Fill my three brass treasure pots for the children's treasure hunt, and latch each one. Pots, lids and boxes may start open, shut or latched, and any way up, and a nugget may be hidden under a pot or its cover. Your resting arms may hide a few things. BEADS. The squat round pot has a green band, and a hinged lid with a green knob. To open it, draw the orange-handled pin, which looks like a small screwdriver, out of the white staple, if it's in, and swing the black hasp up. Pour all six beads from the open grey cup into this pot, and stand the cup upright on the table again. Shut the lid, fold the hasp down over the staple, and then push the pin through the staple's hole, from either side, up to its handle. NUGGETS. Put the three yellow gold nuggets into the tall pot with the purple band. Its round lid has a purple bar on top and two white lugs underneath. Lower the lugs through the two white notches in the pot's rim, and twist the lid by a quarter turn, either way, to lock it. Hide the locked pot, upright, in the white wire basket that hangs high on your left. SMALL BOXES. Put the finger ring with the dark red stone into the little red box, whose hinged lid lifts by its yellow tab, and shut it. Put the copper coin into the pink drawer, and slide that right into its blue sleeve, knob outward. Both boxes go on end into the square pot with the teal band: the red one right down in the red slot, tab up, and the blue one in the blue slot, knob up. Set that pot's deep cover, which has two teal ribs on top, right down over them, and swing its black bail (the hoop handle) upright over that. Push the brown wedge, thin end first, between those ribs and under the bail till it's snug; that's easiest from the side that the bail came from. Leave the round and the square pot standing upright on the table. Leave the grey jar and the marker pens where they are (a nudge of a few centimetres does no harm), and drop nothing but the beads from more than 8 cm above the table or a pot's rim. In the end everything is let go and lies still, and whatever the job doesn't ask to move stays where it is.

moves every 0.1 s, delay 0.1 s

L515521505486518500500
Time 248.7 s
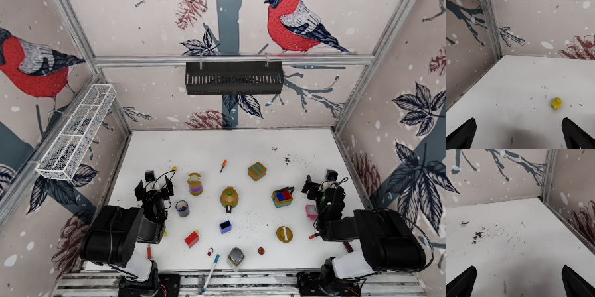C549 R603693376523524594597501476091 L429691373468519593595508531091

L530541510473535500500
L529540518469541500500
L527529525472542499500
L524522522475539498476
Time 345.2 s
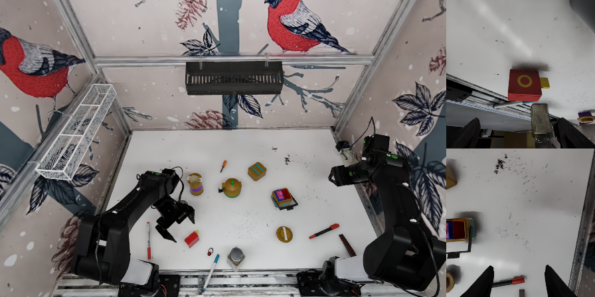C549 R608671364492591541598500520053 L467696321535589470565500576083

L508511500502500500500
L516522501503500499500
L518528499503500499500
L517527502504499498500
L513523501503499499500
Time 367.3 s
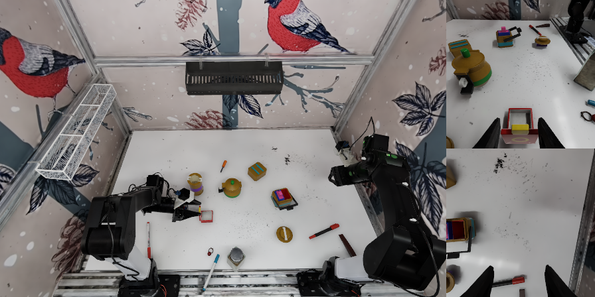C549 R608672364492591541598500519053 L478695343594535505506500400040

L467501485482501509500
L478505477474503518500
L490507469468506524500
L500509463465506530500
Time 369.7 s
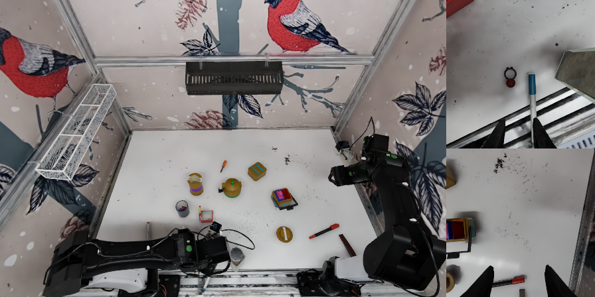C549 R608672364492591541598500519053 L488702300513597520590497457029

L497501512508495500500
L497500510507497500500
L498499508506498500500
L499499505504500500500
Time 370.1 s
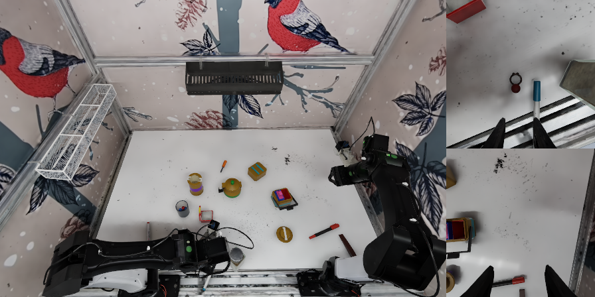C549 R608672364492591541598500519053 L488702302512596525592499461029

L499499502
hold
hold
hold
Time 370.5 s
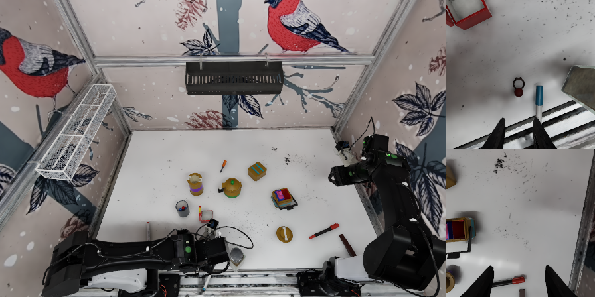C549 R608672364492591541598500519053 L487702304512595529593499462029

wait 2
L506511504500501499500
L512522509500501496500
L511528512500501497500
L511528512
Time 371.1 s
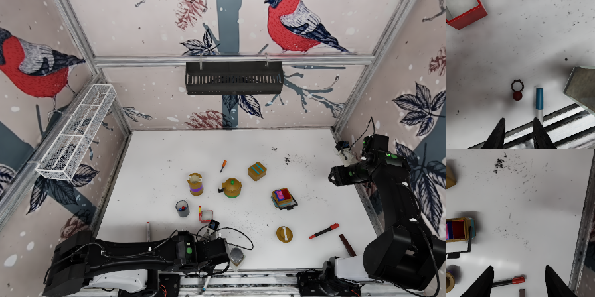C549 R608672364492591541598500519053 L488706304512595529592500461029

L509523509499501498500
L506522506498500499500
L504515503
L504508502
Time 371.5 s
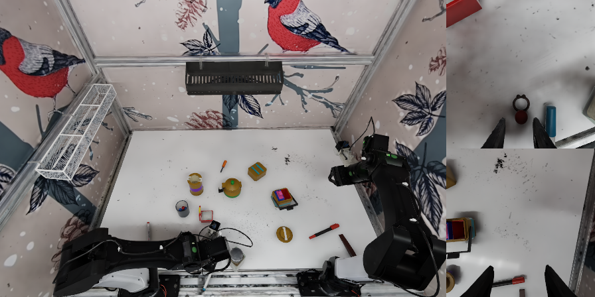C549 R608672364492591541598500519053 L488714307511595530592501461029

L505503501
L504502500
L503502499
L502502499
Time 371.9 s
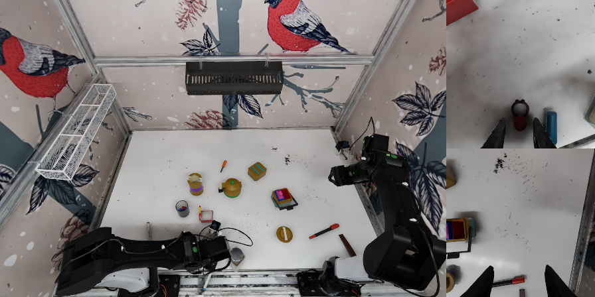C549 R608672364492591541598500519053 L488715308512595530592500461029

L501502499
hold
hold
hold
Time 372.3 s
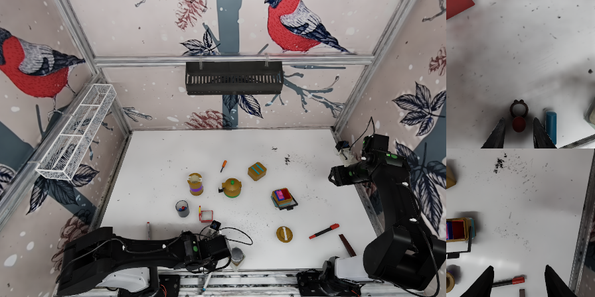C549 R608672364492591541598500519053 L489715307512595528592499461029

L501500500500500500495
L501499501501500500495
L501499501501500500490
L501499501501500500490
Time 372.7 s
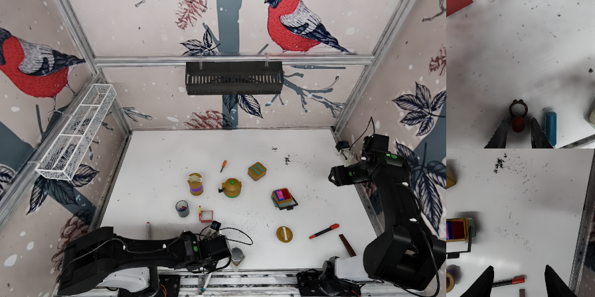C549 R608672364492591541598500519053 L489716307512595527592499461023

L501499501501500500490
L501499501501500500493
hold
hold
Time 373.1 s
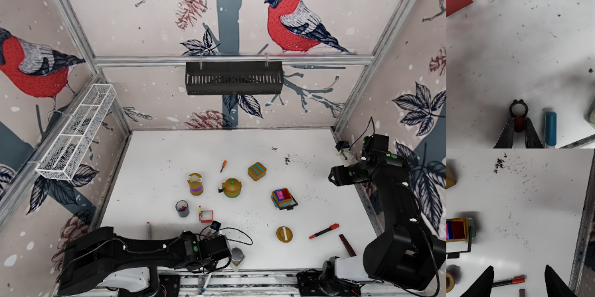C549 R608672364492591541598500519053 L489716307512595527592499461013

hold
hold
hold
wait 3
L498482504500492500500
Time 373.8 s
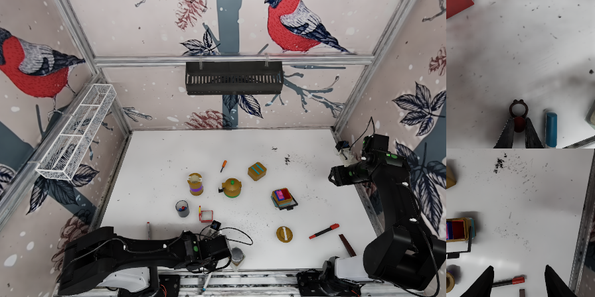C549 R608672364492591541598500519053 L489716307512595528592500461013

L495465508500485500500
L495464521500472500500
L491473531499462501500
L484489535498455503500
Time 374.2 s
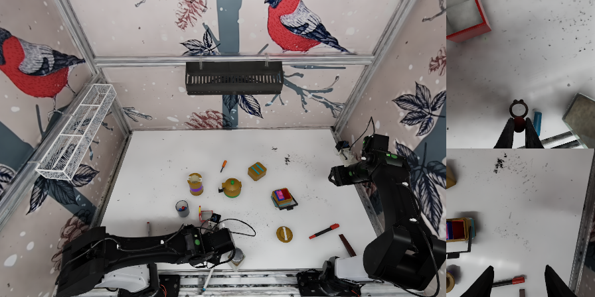C549 R608672364492591541598500519053 L491706312511595531597497476013

L483497534497453505500
L486496534497452503500
L489493535498451502500
L492492537499453501500
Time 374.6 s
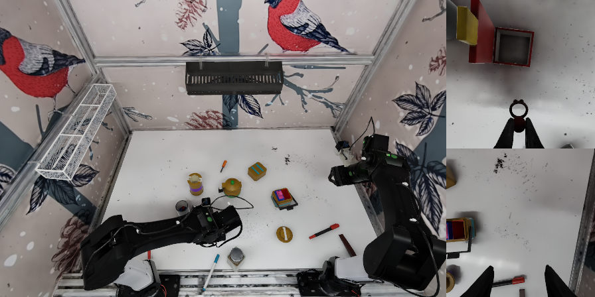C549 R608672364492591541598500519053 L490704325494595530597499522013

L495492538500454500500
L492500533499461501500
L489506528498467502500
L486508512497479503500
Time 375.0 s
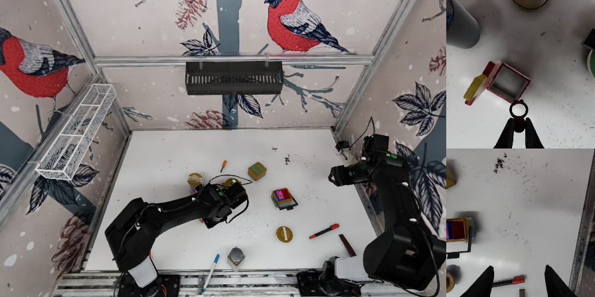C549 R608672364492591541598500519053 L491702340485595526579496561013

L488505502497488503500
L491500495498495503500
L492499494498497503500
L493499495498498503500
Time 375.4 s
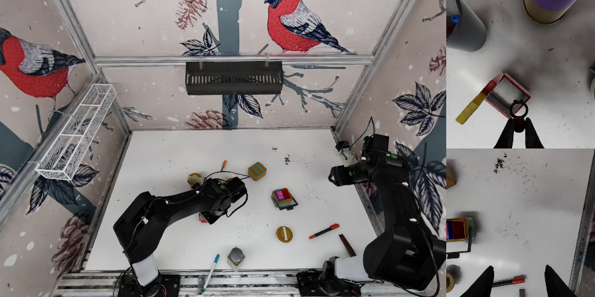C549 R608672364492591541598500519053 L490704343481595524571497571013

L493499495498498502500
L494499496498499502500
L496499497
L497499498
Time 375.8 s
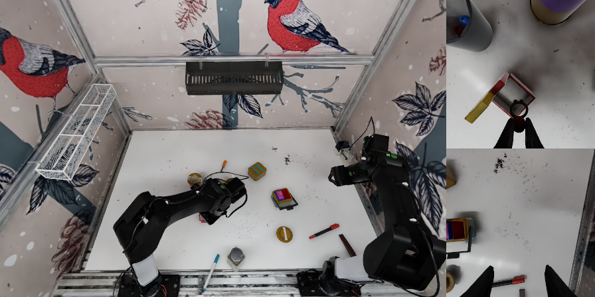C549 R608672364492591541598500519053 L489704342479595522570499572013

hold
hold
hold
hold
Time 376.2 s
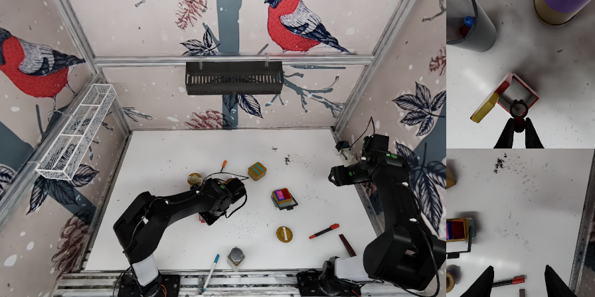C549 R608672364492591541598500519053 L488704341478595521569500572013

L497512501
L493524500
L493524499
L495518498
L501509501
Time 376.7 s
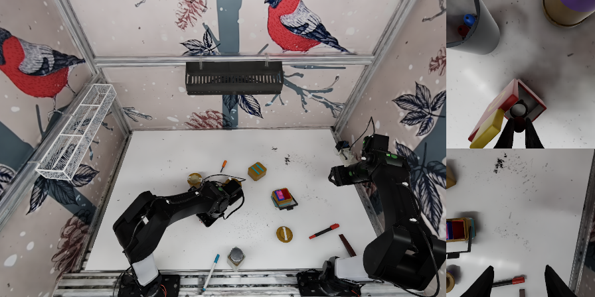C549 R608672364492591541598500519053 L486708341478595521568500573013

L501508500
L500508499
L499508498
L498507497
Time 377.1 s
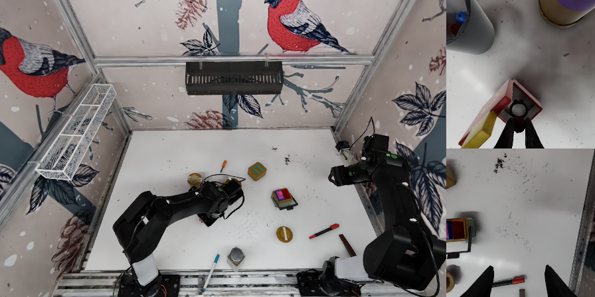C549 R608672364492591541598500519053 L487708342479595522568498573013

L498506497
L499504498499500501509
L500501499499500501509
L500500499499500500506
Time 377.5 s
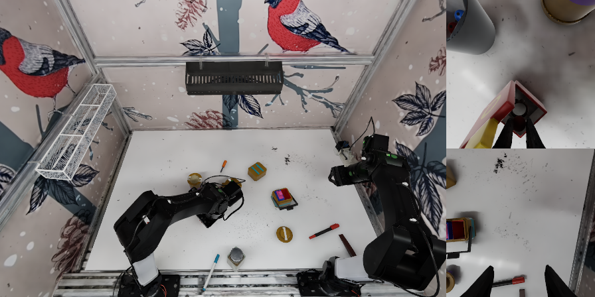C549 R608672364492591541598500519053 L486710342478595521569499572017

hold
hold
hold
hold
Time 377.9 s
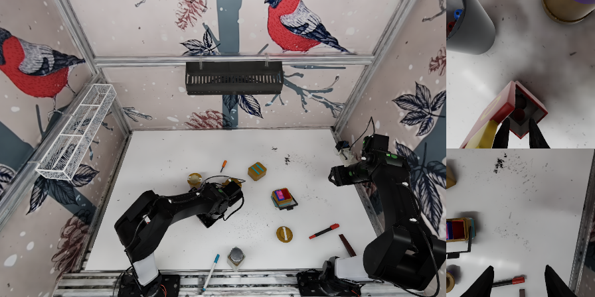C549 R608672364492591541598500519053 L486710341478595521569500572020

hold
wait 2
L501482491491512500500
L502464483481524500500
L499450483476533495500
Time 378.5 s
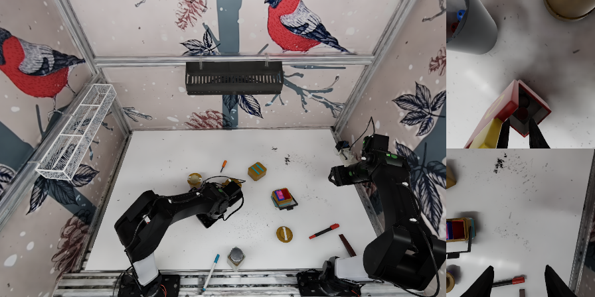C549 R608672364492591541598500519053 L486709340478596518573504569020

L493443485473537491500
L490445488474540488500
L493448491474543486500
L500457494479545481500
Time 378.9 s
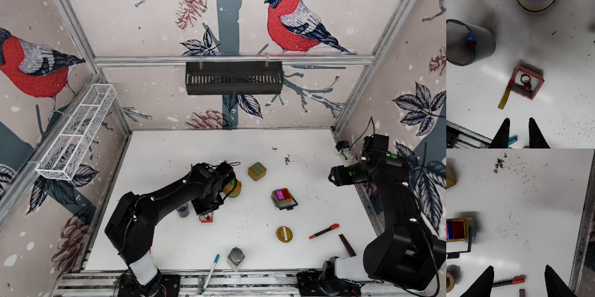C549 R608672364492591541598500519053 L484693340489599502591509541020

L502464496483546477500
L500480493486546474500
L499488492490545472500
L499493494494544469500
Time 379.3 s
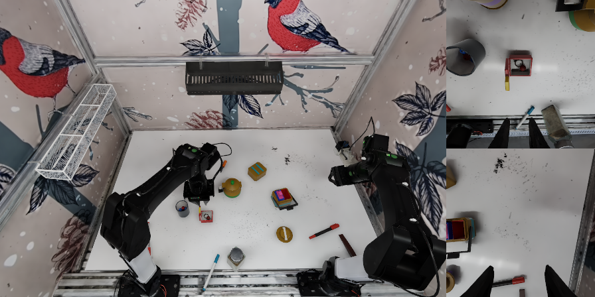C549 R608672364492591541598500519053 L482682342508599487600492503020

L500494495499543466500
L500496496504542464509
L500495496508541462509
L502492498514539461516
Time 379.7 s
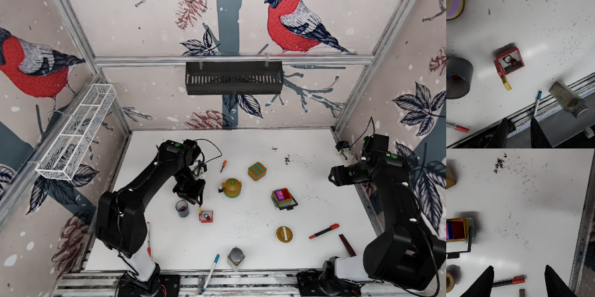C549 R608672364492591541598500519053 L478682342529593476588465468026

L502489499519536459511
L502490500525533459519
L502490503529531458513
L503493508535528460516
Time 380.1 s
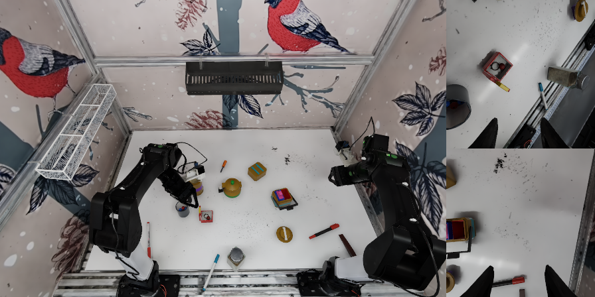C549 R608672364492591541598500519053 L474682341551582475558445440048

L503495513539525461509
L502499511544521464506
L502500510548518465500
L501501506551516467500
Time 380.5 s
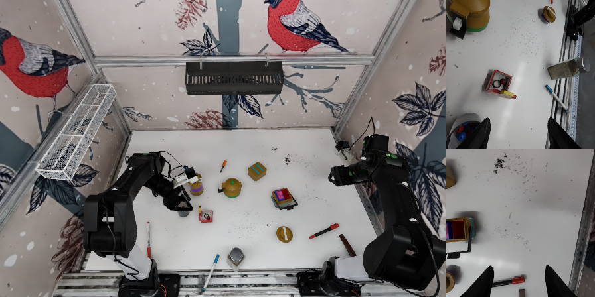C549 R608672364492591541598500519053 L471686342571569484527452416061

L501500507553515468500
L498505506544510471500
L496510505536505474500
L499506505524502481500
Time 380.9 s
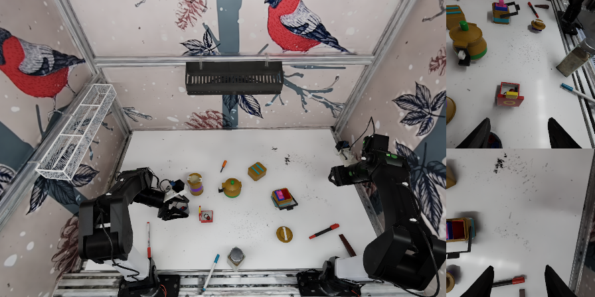C549 R608672364492591541598500519053 L468690340585552498508484402061

L503501505516501487500
L505492507512500491500
L505491506508499492500
L505492505505499493500
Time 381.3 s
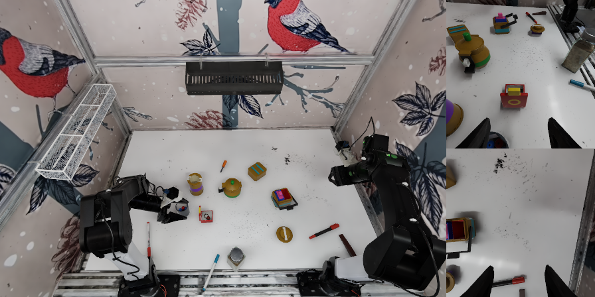C549 R608672364492591541598500519053 L467693341589545502504496400061

L504493504504499493500
L504495503502498495500
L503497502501499496500
L501499501
